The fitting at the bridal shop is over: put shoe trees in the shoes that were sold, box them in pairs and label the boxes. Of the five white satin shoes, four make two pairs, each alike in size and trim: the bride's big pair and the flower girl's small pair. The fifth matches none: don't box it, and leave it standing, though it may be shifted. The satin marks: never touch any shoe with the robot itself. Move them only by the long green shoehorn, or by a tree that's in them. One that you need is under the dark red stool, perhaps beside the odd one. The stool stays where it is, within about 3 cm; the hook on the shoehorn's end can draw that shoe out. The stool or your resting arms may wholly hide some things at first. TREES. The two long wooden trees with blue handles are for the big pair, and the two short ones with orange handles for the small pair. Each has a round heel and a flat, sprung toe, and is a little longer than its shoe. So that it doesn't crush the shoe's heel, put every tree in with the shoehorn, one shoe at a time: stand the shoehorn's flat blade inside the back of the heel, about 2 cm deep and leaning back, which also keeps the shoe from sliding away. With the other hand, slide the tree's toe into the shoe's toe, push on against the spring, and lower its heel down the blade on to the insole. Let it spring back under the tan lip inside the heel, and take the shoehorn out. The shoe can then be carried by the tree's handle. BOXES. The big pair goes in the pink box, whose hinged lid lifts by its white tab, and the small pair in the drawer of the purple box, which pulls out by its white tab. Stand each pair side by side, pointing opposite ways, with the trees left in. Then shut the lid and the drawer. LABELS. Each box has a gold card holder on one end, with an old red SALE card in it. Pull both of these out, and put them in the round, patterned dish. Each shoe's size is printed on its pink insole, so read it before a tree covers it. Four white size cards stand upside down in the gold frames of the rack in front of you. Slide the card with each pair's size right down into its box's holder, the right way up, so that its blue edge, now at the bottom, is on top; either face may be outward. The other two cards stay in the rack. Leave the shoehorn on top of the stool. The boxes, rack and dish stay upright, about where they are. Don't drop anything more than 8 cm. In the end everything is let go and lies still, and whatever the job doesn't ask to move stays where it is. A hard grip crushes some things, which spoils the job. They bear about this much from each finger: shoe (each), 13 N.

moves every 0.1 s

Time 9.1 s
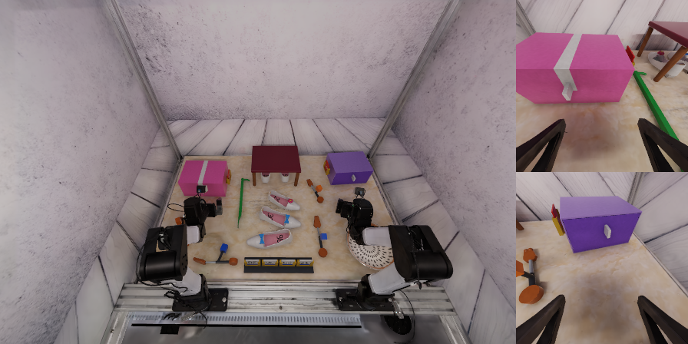C549 R605711380526546585596494474095 L438708383509544589600493493095

R505499514498495501460 L496488503502500500460
R510498528496490502460 L491476507505500501460
R514496541495486502460 L487464510507500501460
R512494546495483502477 L480462517513499503476
R508497544493480503486 L476470521517499504485
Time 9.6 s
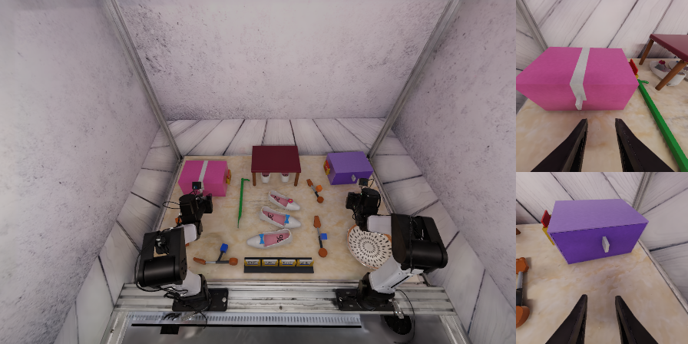C549 R612709392518550585598496482035 L434701385507538592600494495034

R507501540492480503500 L474481522518499505500
R508501539492482503500 L478498521515500504500
R507501536494484503500 L483503519514500504500
R506500531495486503500 L489503517513501504500
R504501525495489502500 L491500514512501504500
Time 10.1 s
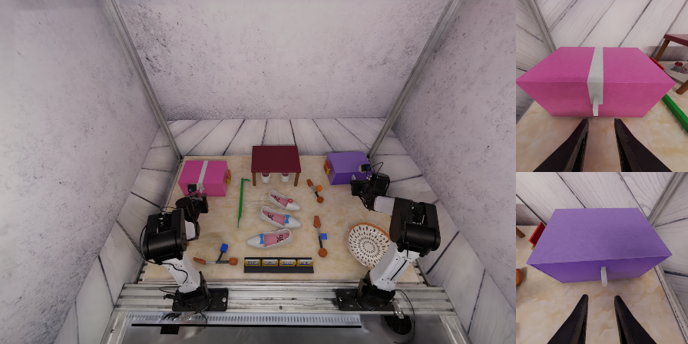C549 R618707408502555584600498499034 L426709390504531595600496497033

R502501516496491502500 L493492512511501503500
R499505514497494501500 L494489514510501503500
R498508512498495501500 L496489516508501503500
R499509513498497501500 L497493516506501502500
R499507513499497501500 L498497513504501502500
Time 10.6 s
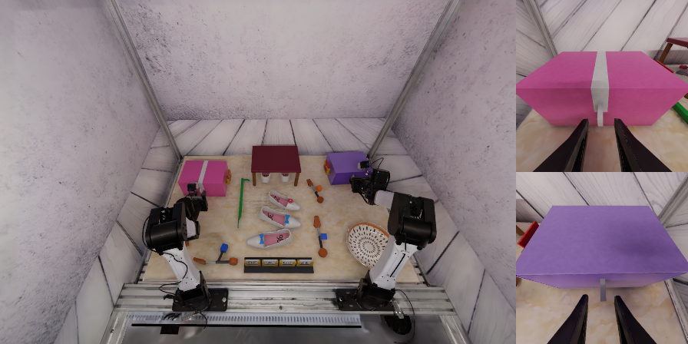C549 R618710413497557582600499504034 L425709394503526597600498497033

R499503513 L498499511503501501500
R499501513 L499499511
R499501511 L499499510
R499501511 L500498510
R499502510 L500497510
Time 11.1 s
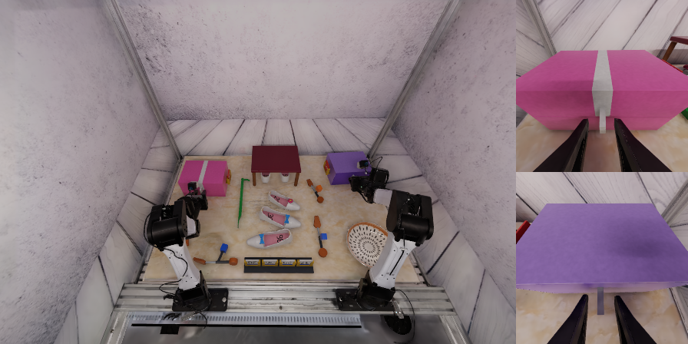C549 R619712416497558582600500504034 L424711397503526597600498497033

R499500509 L500496509
R499499507 L500496507
R499498506 L500497504
R499497506 L500498504
R499497506 L499498503
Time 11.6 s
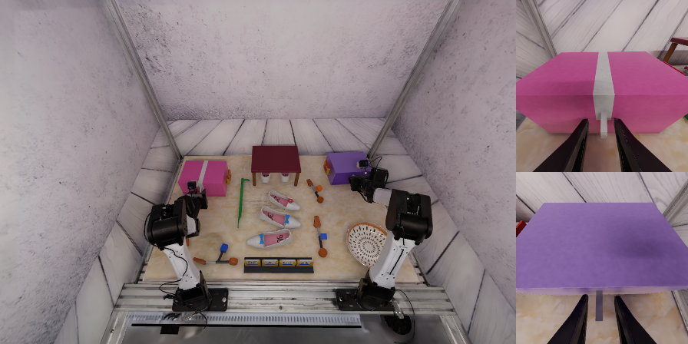C549 R619712417496558582600500505034 L424710398503525597600498497033

R499498505 L500498504
R498499503 L500498503
L500497503
L500497501
hold
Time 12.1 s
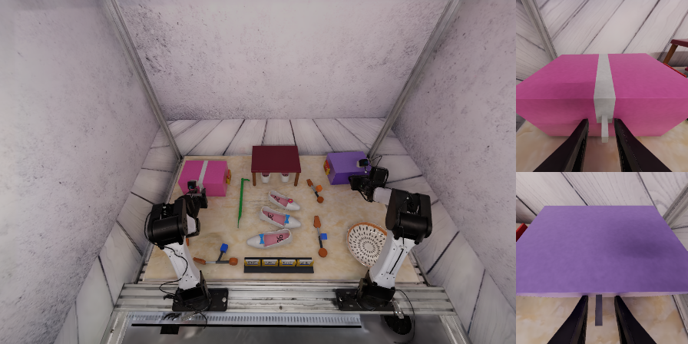C549 R619712418496557582600500505034 L424710399503523597600499497033

hold
hold
hold
R497500500 L500501500500500501468
R495499500 L500501500500500501468
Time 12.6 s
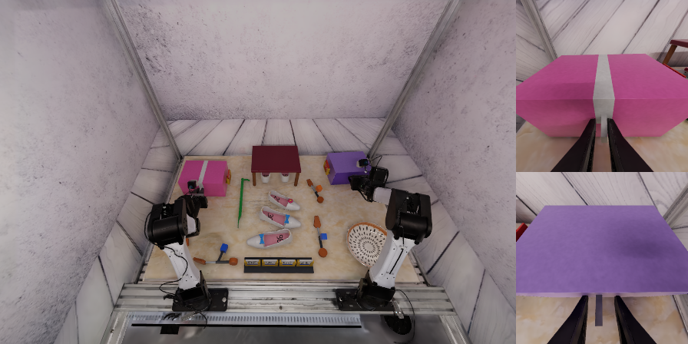C549 R619712418496557582600500505034 L424710399504523597600499496010

R496499500 L500501500499500500487
R497499500 L499501500499499500494
R498499500 L499501500499499500494
L499501500499499500494
R499499500500500500466 L500497500496499500494
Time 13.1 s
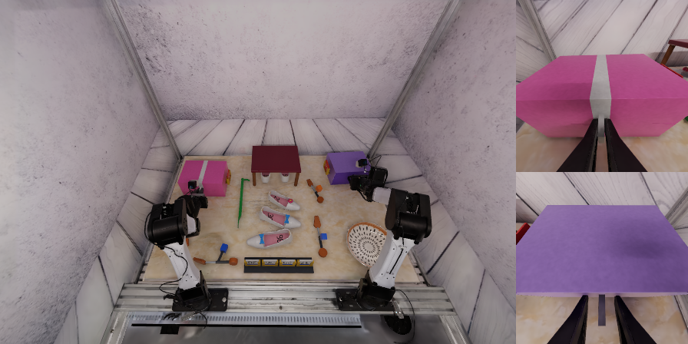C549 R618712418495557582600500506024 L424709399504523597600499496007

R499499500500500500466 L501493500493499501494
R500499500500500500486 L501485501486499501494
R500499500500500500494 L501480502481499501494
R500499500500500500494 L500475502477499501494
R500500500500500500494 L500473501475499501494
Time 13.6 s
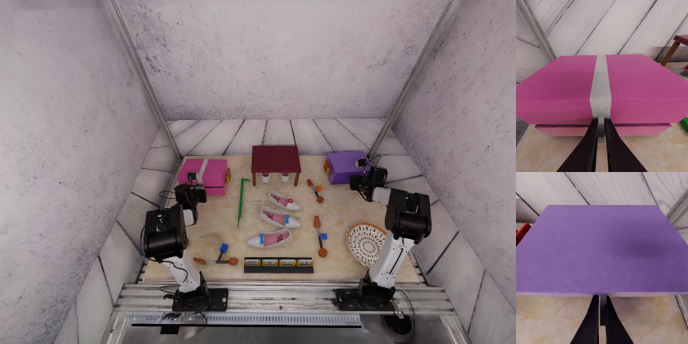C549 R618712418495557582600500506007 L424704401504537593600499496007

R500502498 L500473502474499501494
R500504495498500500494 L501473501473499501494
R500505489 L501474502473499501494
R501506484 L502476500475499501494
R500506482 L502484498480500501494
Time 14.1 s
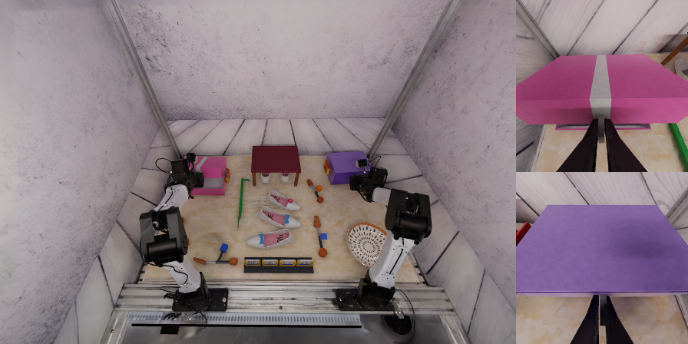C549 R618712417495557582600500506007 L423690406502565576600500498007

R500506483 L503492499483500500494
R500506487 L503495499485501500494
R500506489 L503493501487501500494
R500506489 L505494500488501500494
R500506489 L505495499489501500494
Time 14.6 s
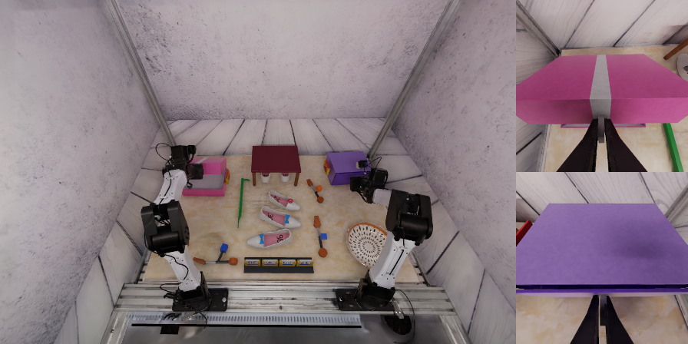C549 R618712416496557582600500506007 L423686408502576565600499498007

R500506489 L505498497492501500494
R500506491 L504498497492501500494
R500505494 L504497497491501500494
R500505496 L505496499490501500494
R500505496 L505498497492502500494
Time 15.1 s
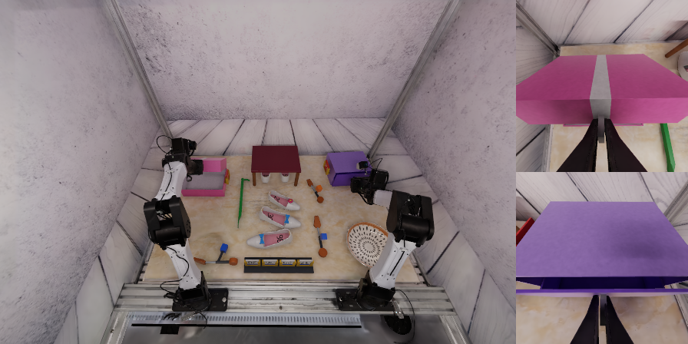C549 R618712414496557582600500505007 L423684410501581559600499498007

R499505497 L505501495495502500494
R498505497 L505502493496502500524
R498505497 L504502493497501500524
R499505497 L504502494497501500518
R500505498 L504501495
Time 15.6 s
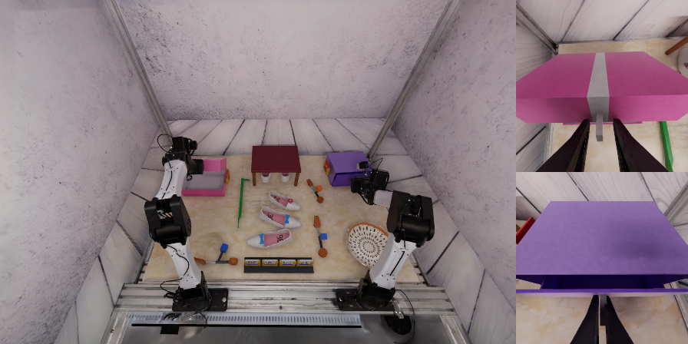C549 R618712414495557582600500506007 L424684409502582557600500498030

R500505498 L503500496
R500505498 L502499497
R499505498 L501498499
R500504498 L500498500
R500504498 L500497500
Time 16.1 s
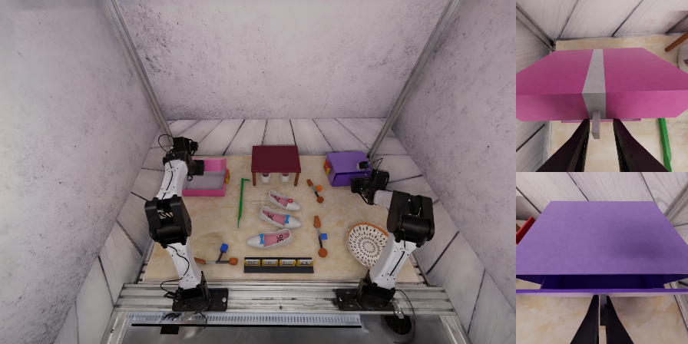C549 R618712414495557582600500506007 L425685408502583555600499497030

R500505498 L500497500
R500504498 L500497501
R500504499 L500497501
R500503499 L500497501
R500503499 L500497500
R500503499 L500497500
R500503499 L499497500
R500503499 L500497500
R500503499 L500497501
R500502499 L499498500
R500502499 L500498500
R500503499 L499498500
R500502499 L500498500
R500502499
R500503499
R500502499
R500502499
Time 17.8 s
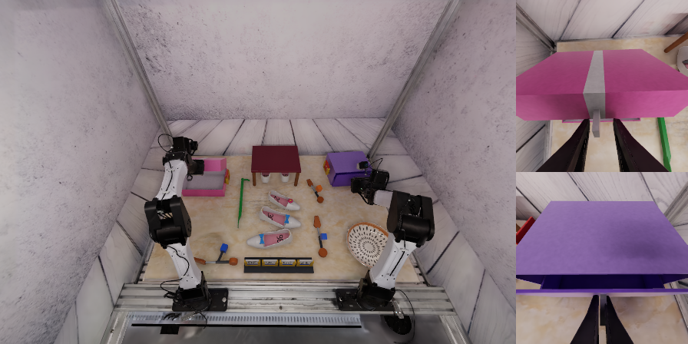C549 R618712414495557582600500506007 L425684408502583556600499497030

R500502499
R500502499
R500504489 L496503492506500499500
R501505478498500500494 L493505483512501499500
R501505465 L493513477517501499500
R501505458 L492514484522501499500
R502504455 L493515497526501499500
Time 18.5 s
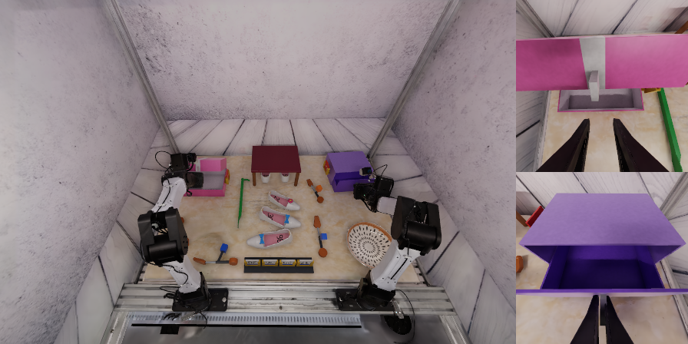C549 R619712403495557582600500506007 L424691397502576565600499498030

R502504454 L496516506527501499500
R501504468 L497506513523502499500
R500503469 L497497519519501500500
R502502467499500500494 L496489523516501500500
R501502467 L497495524511500499500
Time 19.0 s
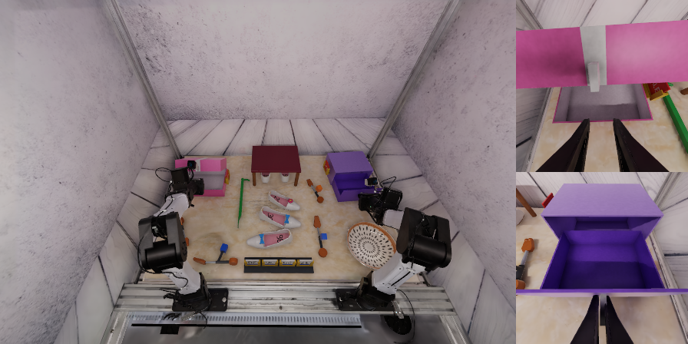C549 R620712389495557582600500506007 L424694400502560580600502496030

R500501473 L499508522505500498500
R501499486500500500494 L500517522
R501497492501500500494 L500519523
R500497496 L499508523
R500497498 L500500522
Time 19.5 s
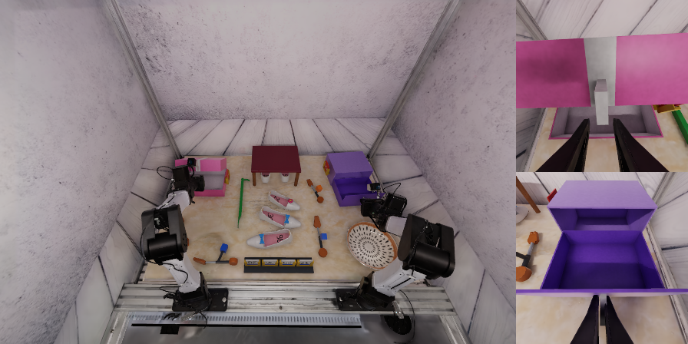C549 R620712383494557582600500507007 L422697406502558581600501497030

R500497499 L502494521
R501497499 L502494519
R500497499 L502495521495500498500
R500497499 L502493525495500498500
R500497499 L502490530495500498500
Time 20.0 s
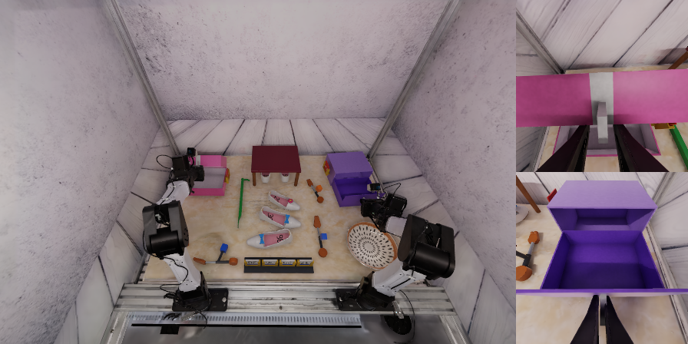C549 R620712383494557582600500507007 L423688414502556583600501497030

R501497500 L503492532496500499500
R501497501 L503496534495500499500
R501497501 L503501535495500499500
R501498501 L503505536495500498500
R501498501 L503507536495500498500
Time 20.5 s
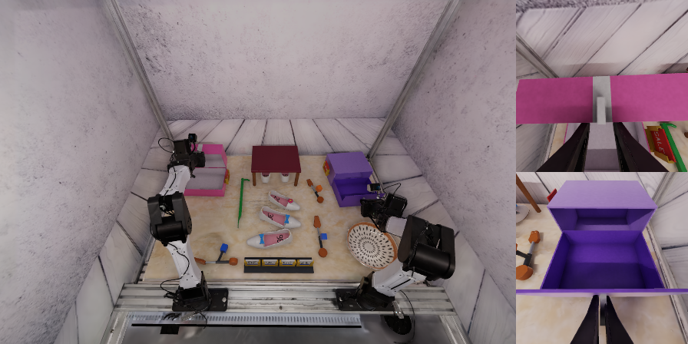C549 R620712383494557582600500507007 L423680429502557582600501496030

R501498502 L503510536495500498500
R501498502 L503512533495500499500
R501498501 L503514526495500499500
R501498501 L503516521495499499500
R501498501 L502517519496499498500
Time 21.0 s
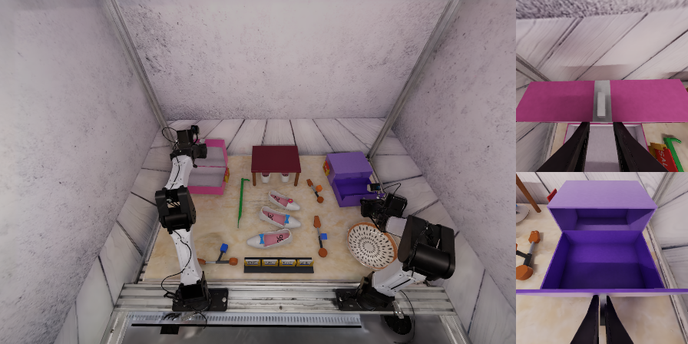C549 R620712383494557582600500507007 L424679440502559581600501496030

R501498501 L502517518497500498500
L502517516497500498500
L502517514497500498500
L501517513497499499500
L501517512
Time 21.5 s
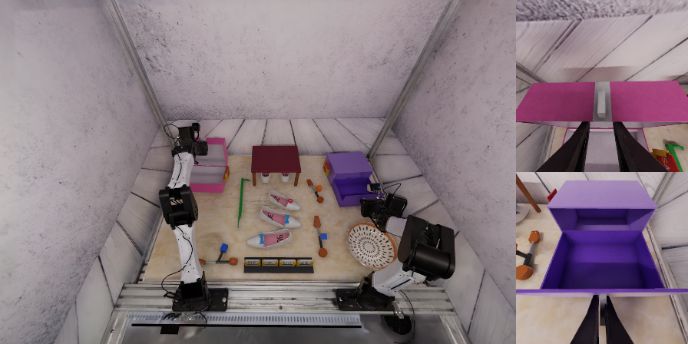C549 R620712383494557582600500507007 L424679444502560580600501496030

L501517512
L502517512
L502517510
L502516508
L502516506
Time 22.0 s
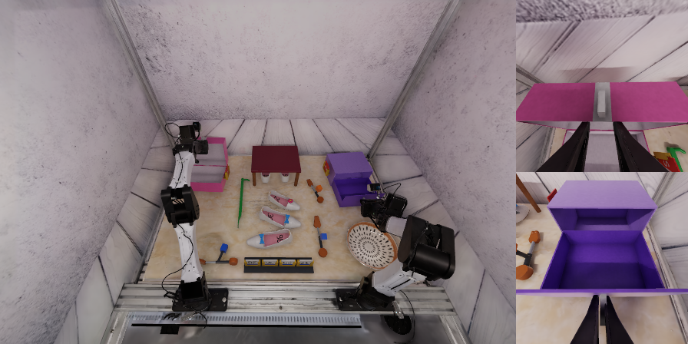C549 R620712383494557582600500507007 L424679446502560580600501497030

L502516506
L501516507
L502516507
L501516506
L501514503
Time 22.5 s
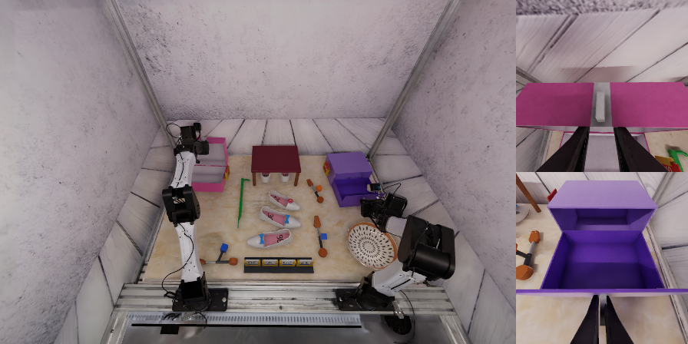C549 R620712383494557582600500507007 L424682447502561579600500497030

L500508501
hold
L499498500
L499498500
L499498500
L499498500
hold
L499498500
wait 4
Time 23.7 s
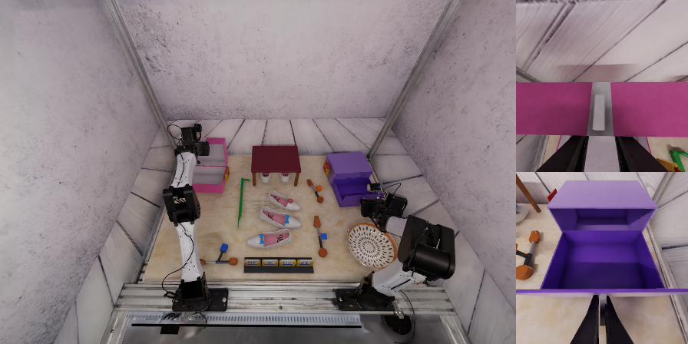C549 R620712383494557582600500507007 L424684448502561579600500497030

hold
hold
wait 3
R500500501500501499522 L500497496501501500500
R500500501500501499522 L500496493
R501499501501501499517 L500493487502501500500
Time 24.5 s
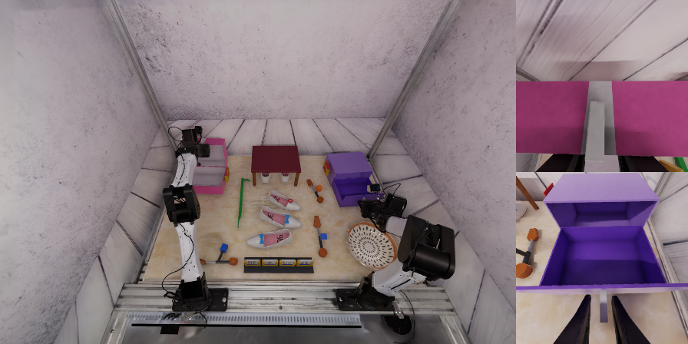C549 R620713382495560580600501506027 L424688446503563578600500497030

R502495504503500498500 L500482483505501500500
R499488491502498499526 L500477478505501500500
R496481477500496499526 L500476476505501500500
R493476465498494500515 L499481475503501500500
R489469475498488497500 L505490469497500500511
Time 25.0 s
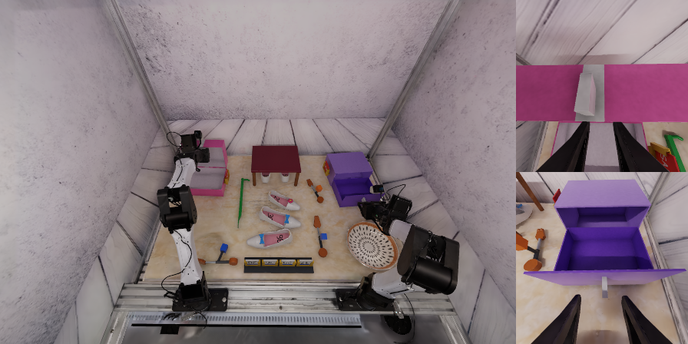C549 R619709377495560580600501506053 L426686438503562578600499497030

R484470488498483495500 L511497465492499501510
R481474498497481495500 L514500465489499501506
R482473505499480494500 L522503464485499501500
R479473507500479493500 L531507463482499500500
R478475508500478493500 L534511463480499499500
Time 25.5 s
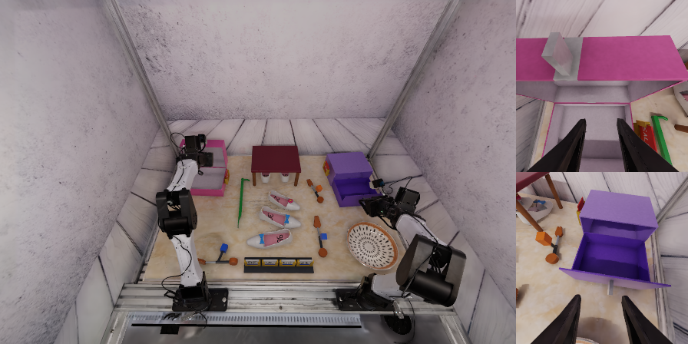C549 R616698376484563576597495524054 L433687427503571570600499496040

R477478508500477493500 L533512460478499500500
R477482508499477493500 L530510458478498500500
R477488507498478494500 L526505460479497501500
R477490506498478494500 L527506459478497501500
R477490506498478494500 L528507457477496501500
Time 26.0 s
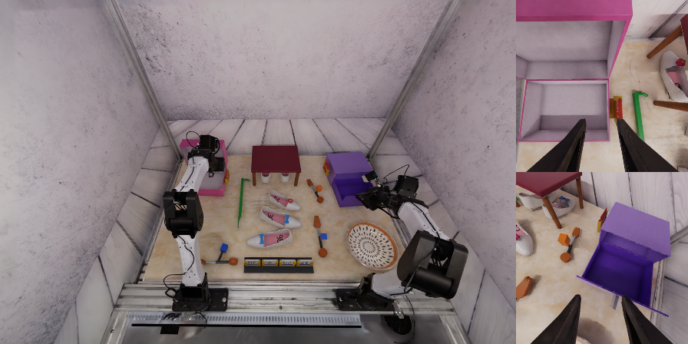C549 R611692379474565571589488544054 L445690418504584555600498496040

R478490506499479495500 L526511458477496501500
R478491507499478495500 L526518455475496502500
R478492507499478495500 L526524454473497502500
R479493507499478495500 L524527455472497502500
R477494506499478495500 L525528453471497503500
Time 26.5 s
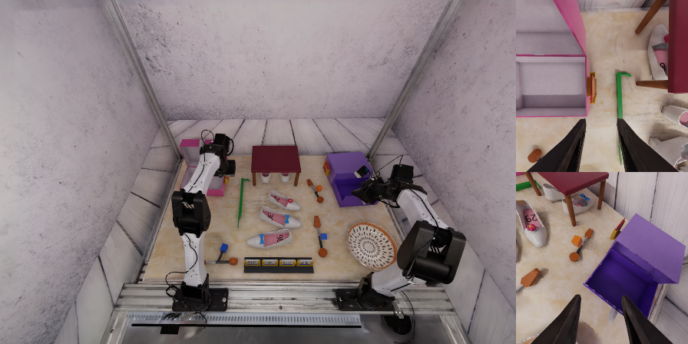C549 R605688383464570562574482564054 L460691406504593536600496497040

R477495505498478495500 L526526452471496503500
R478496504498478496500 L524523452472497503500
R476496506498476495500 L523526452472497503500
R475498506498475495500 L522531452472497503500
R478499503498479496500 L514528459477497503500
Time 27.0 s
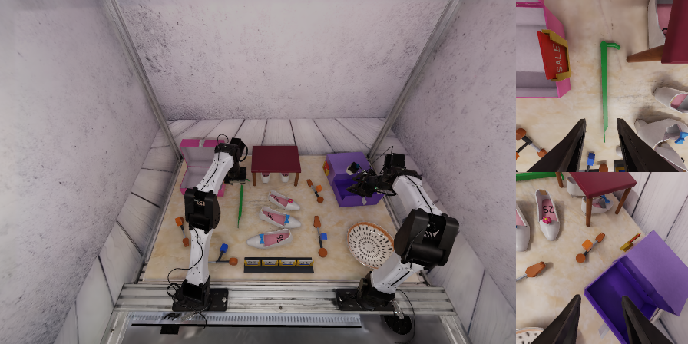C549 R599687387457574551557478579054 L471696397503599516600497499040

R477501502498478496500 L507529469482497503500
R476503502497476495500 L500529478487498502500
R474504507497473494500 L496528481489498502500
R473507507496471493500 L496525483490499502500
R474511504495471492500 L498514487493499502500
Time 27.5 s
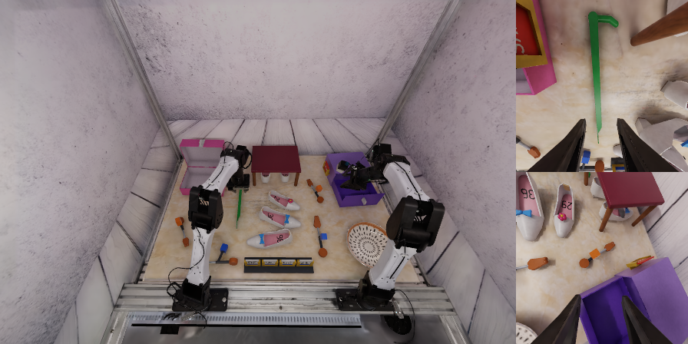C549 R591687393451579536528475593054 L474705392502600506600498500040

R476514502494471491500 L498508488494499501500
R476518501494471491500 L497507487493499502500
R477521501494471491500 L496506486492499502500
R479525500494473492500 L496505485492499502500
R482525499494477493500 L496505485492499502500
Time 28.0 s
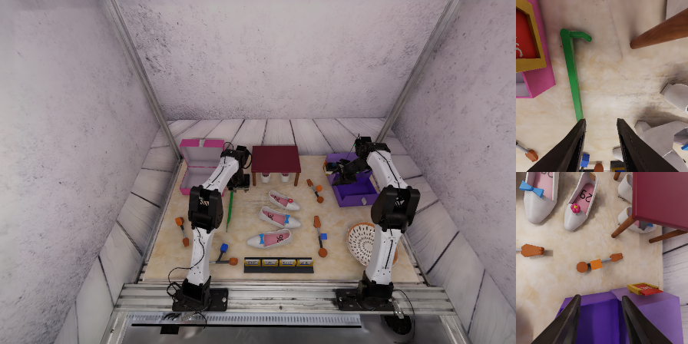C549 R582693400452586518494476597054 L474706392503600507600497501040

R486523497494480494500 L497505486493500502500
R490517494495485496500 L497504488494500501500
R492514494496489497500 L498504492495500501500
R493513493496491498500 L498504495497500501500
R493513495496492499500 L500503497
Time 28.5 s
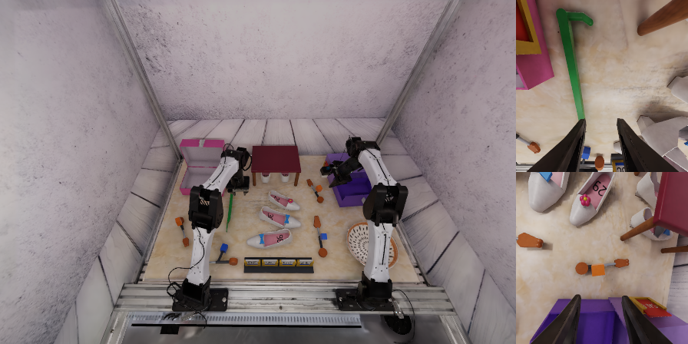C549 R579698401455589511479478595054 L473707389501600501600499501040

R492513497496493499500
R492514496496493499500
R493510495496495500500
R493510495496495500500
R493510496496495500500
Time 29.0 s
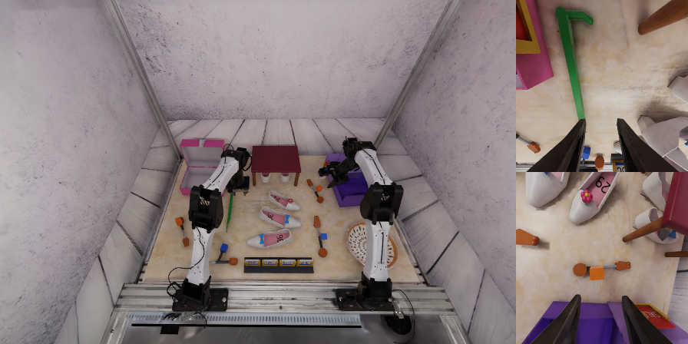C549 R578701402456589508475479594054 L473707389501600500600499501040

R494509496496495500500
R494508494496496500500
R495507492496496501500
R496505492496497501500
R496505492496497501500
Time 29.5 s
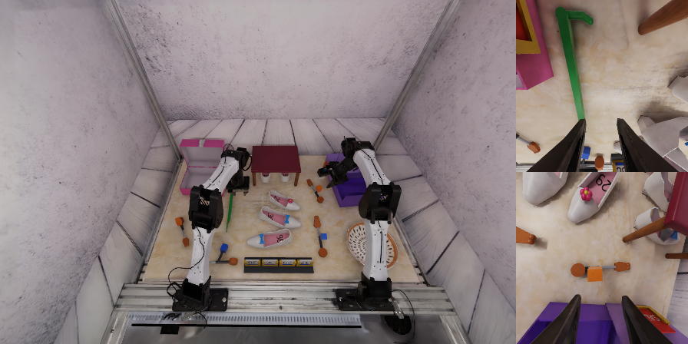C549 R578702403456590508473479594054 L473707389501600500600499501040

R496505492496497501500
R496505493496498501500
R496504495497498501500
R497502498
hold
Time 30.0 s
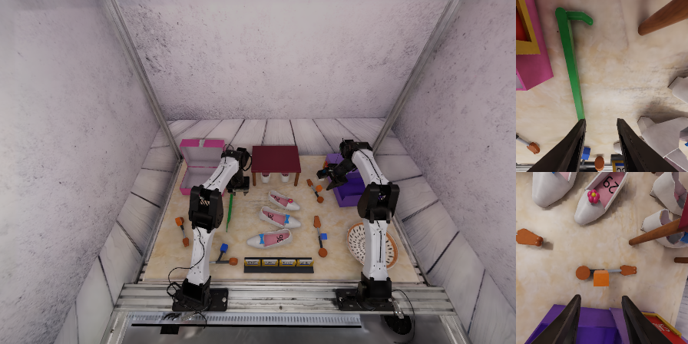C549 R577703401456590503471483594054 L473707389501600501600499501040

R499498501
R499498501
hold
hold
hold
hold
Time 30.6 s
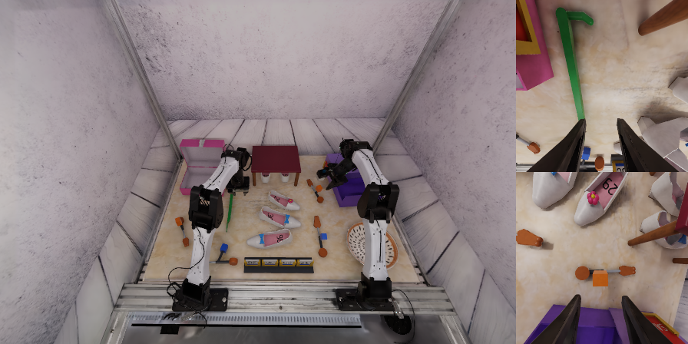C549 R577703401455589503471482594054 L473707389501600501600499501040

hold
R496507502 L493502499500506500500
R492513503501500500500 L486504499501511501500
R489519504 L481505497502517502500
R488522504502500500500 L478499501504519502500
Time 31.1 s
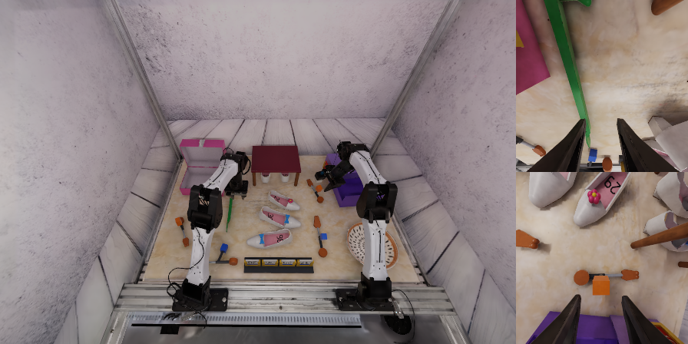C549 R574707401455589501470483594054 L470712386499600497600501493040

R492513506503501500500 L483491505506515501500
R495508506503501499500 L487490505506512500500
R497502505504502499500 L489492502504509500500
R497503502 L489495499502508500500
R497504500501502500500 L489495500502506500500
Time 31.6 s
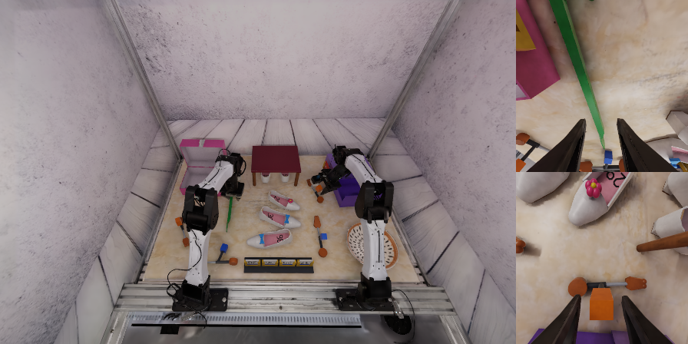C549 R572714401455589501469484594054 L465712386497600499598502482040

R497498501 L489494499502506500500
R498494503503501499500 L492493500503505500500
R498496500 L492492500503504500500
R497496499501501499500 L492492500502504500500
R498496499 L493492500502503499500
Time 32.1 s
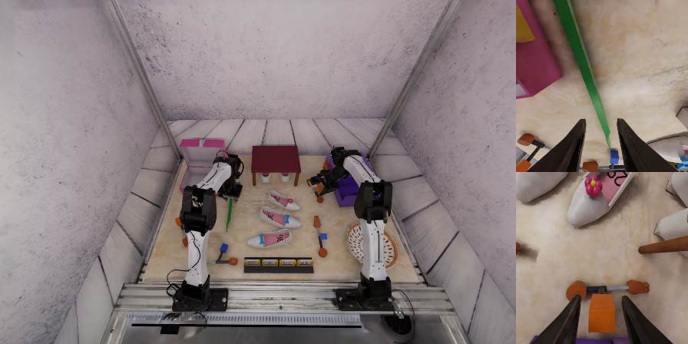C549 R571715401455589501469484594054 L462713384496600498598503478040

R500495500 L494492501502502499500
R501495500 L496492501
R501495500 L498491502502502499500
R501495500 L498491502502502499500
R501495500 L498491502502502499500
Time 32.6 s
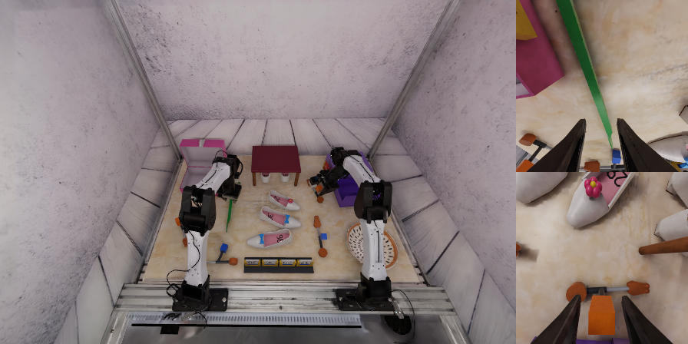C549 R570715400455589500469484594054 L461713384497600498597503477040

R501495500 L498492502
R501494501 L499494502
R501492501 L500497501
R501492502
R501495501
